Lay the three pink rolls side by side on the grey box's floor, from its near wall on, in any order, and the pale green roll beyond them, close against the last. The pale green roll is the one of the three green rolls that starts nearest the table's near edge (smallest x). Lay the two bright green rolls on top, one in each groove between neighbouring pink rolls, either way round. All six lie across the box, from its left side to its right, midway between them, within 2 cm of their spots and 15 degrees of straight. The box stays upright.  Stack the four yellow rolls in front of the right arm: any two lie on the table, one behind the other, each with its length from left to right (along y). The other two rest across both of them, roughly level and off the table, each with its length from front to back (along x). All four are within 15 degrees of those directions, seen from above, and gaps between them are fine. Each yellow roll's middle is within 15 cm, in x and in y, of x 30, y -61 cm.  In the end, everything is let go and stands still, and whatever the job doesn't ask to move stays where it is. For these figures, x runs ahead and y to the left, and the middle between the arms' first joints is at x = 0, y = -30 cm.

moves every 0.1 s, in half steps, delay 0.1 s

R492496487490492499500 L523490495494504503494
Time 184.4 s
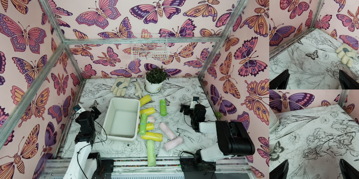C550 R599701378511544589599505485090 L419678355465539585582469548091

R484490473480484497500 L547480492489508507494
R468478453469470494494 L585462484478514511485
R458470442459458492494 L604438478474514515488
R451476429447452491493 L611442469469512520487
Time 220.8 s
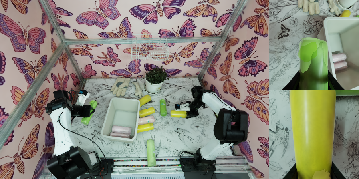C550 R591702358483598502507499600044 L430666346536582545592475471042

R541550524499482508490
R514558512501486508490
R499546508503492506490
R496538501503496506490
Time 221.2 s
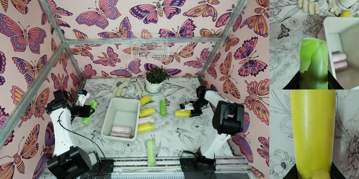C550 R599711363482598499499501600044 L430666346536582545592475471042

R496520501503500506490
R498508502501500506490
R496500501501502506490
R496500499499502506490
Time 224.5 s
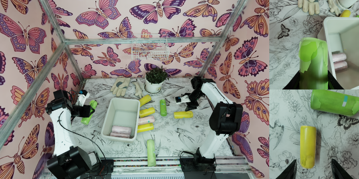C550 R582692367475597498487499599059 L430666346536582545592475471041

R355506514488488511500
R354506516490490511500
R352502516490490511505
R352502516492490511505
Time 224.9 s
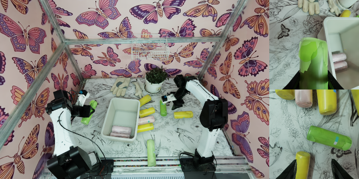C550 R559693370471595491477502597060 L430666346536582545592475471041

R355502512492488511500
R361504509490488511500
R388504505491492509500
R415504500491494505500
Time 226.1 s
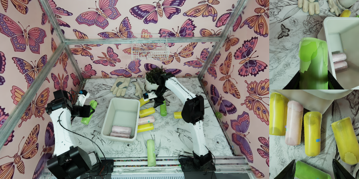C550 R528693375465592483468505594063 L430666346536582545592475471041

R494502497
hold
hold
hold
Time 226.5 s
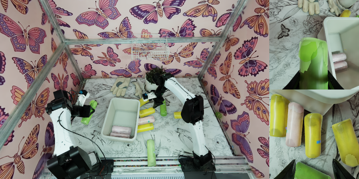C550 R527693374465592483467505594063 L430666346536582545592475471041

R499520496508500503500
R497540490516500504500
R496564483525500506500
R486554498541502512500
R482540526544502514500
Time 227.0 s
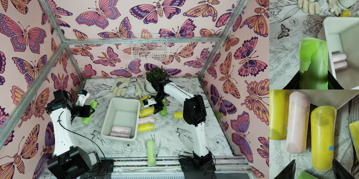C550 R529705367466592480467509594063 L430666346536582545592475471041

R482540540539502511500
R486550540527502506500
R496556526516502500500
R502540516510502497500
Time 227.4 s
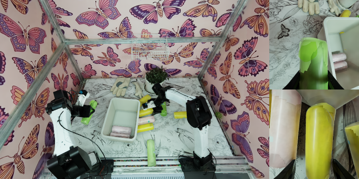C550 R526711370460591493468493594063 L430666346536582545592475471041

R504526515509502495500
R504512513509500495500
R505506511508500497500
R505506509506500497500
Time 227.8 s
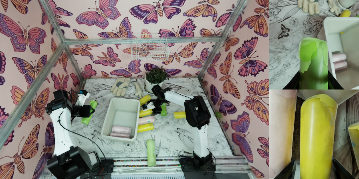C550 R526715370460591495468491594063 L430666346536582545592475471041

R507506507506500497500
R507506505505500497500
R506504503
R504498503
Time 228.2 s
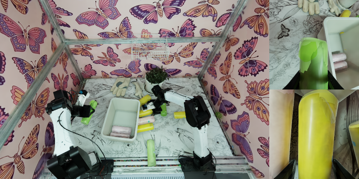C550 R526716371461592496468490594063 L430666346536582545592475471041

hold
hold
hold
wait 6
R500496500500500500460
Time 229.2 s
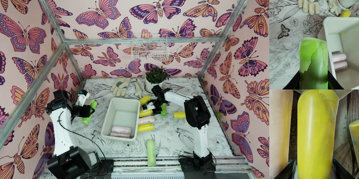C550 R526716371461592497468490594063 L430666346536582545592475471041

R500496500500500500460
R500496500500500500473
R500496500500500500476
R500496500500500500477
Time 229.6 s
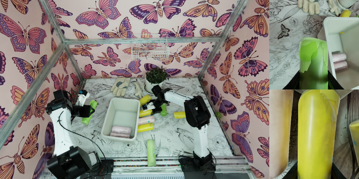C550 R526716371462592497468490594045 L430666346536582545592475471042

R500496500500500500477
R508472497
R517450494
R540418485502502500490
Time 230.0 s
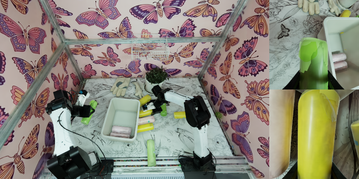C550 R527716370462592496468491594045 L430666346536582545592475471042

R561394480504504503490
R595396471502514502490
R619414458496520499490
R633458442488522498490
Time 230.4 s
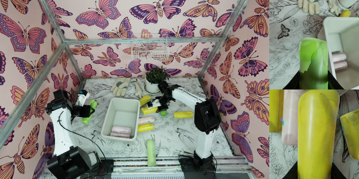C550 R537700368461592500472488595045 L430666346536582545592475471042

R638490438486522500490
R638512436486522502490
R634516440490520503490
R629512443493518505490
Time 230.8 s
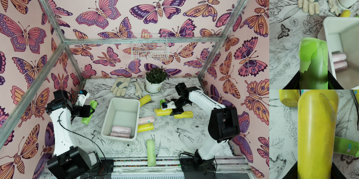C550 R562698359464593501487494599045 L430666346536582545592475471042

R625508445495518507490
R625510445495516507490
R623514442493516507490
R600532447493512507490
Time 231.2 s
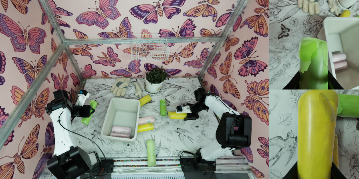C550 R582700352464593504500496600045 L430666346536582545592475471042

R581548455493508507490
R541564469495500505490
R516574488497496504490
R500570498499494504490
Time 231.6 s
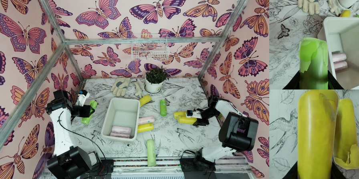C550 R598706344463593504509499600044 L430666346536582545592475471042

R499560504
R501536508
R499522506
R498514502
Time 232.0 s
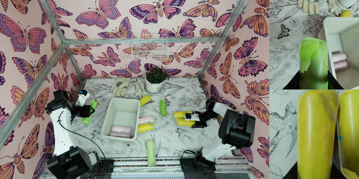C550 R599713344463593504507498600044 L430666346536582545592475471042

R496514497
R495514495495500503490
R495512493493500505490
R495512493494500503490
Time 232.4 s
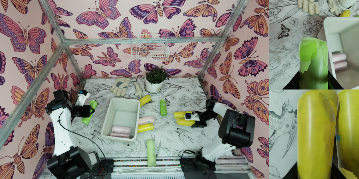C550 R599714345463593505507498600044 L430666346536582545592475471042

R497506495
R496502497
hold
hold
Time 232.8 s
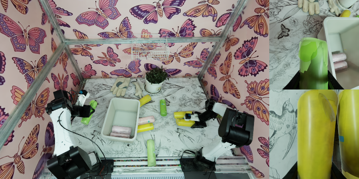C550 R599715344462593503507499600044 L430666346536582545592475471042

R498500498500500502517
R498502498500500502517
R498502498500500502514
hold
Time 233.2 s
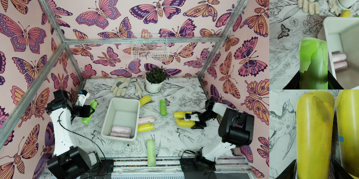C550 R598715344462592503507499600060 L430666346536582545592475471042

R498476500
R500448500
R500402502500506500500
R503360506502512498500
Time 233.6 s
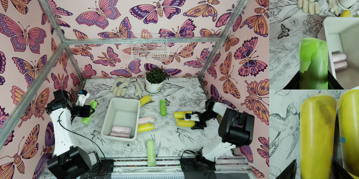C550 R598714343461592501507502600060 L430666346536582545592475471042

R475364517500534500500
R447388519492556503500
R418438523484572510500
R408466536482582512500
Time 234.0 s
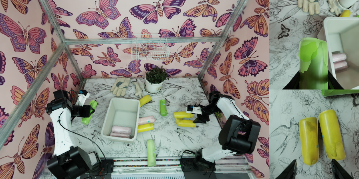C550 R595695348463592508520500598060 L430666346536582545592475471042

R412478552488590511500
R413486563493594509500
R415486571495596507506
R418484579497598506506
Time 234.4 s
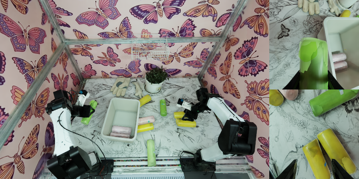C550 R578694351462592511553512584061 L430666346536582545592475471042

R422484584499600504505
R423484586501602504500
R425486590501602504500
R424484596503602505500
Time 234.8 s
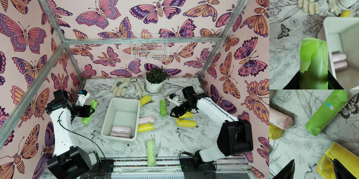C550 R563695357467593517581518556067 L430666346536582545592475471042

R423478604505602505500
R421474604509602505500
R421472602509602507505
R420474596509602507505
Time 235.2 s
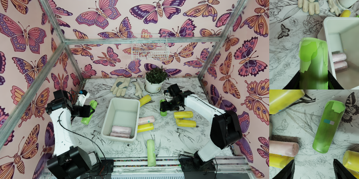C550 R549696365477595523597519517068 L430666346536582545592475471042

R420474594509602507500
R421476588507600505500
R424478582505600505500
R427480577503600505500
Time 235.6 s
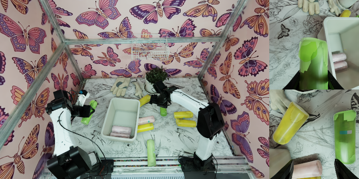C550 R533695376486595528595521476071 L430666346536582545592475471042

R430482571503598505500
R434484566502596502500
R452486552502584500505
R470490538502570498505
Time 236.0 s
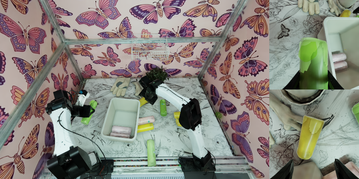C550 R517694387494595529576524439072 L430666346536582545592475471042

R500492516501550494500
R515490508503532490500
R522490503505520491500
R515488510509512491500
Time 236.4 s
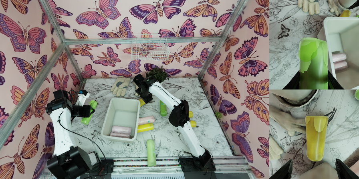C550 R513695389499596527562522424075 L430666346536582545592475471042

R508488515513508494500
R505486519513506494500
R503486519513504496500
R500488516510504497500
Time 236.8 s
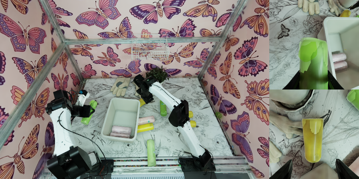C550 R515694389503596527559520422075 L430666346536582545592475471042

R501496510506502499500
R497498508
R497500504
hold
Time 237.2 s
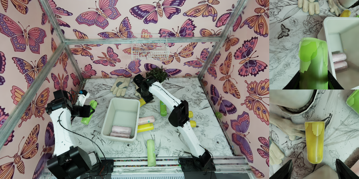C550 R516693390505595530558522422076 L430666346536582545592475471042

hold
hold
hold
R500504498
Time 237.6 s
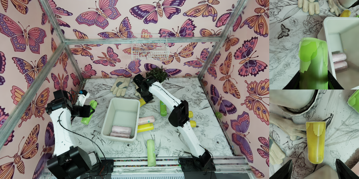C550 R515693391504595531558523422076 L430666346536582545592475471042

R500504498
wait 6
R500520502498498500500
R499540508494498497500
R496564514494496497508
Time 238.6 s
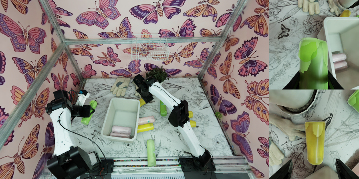C550 R515694391505595530558522422076 L430666346536582545592475471042

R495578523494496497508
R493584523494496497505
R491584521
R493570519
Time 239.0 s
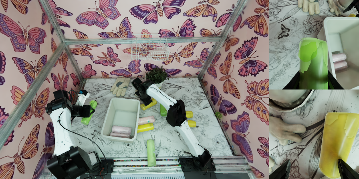C550 R514705392507596527560518422083 L430666346536582545592475471042

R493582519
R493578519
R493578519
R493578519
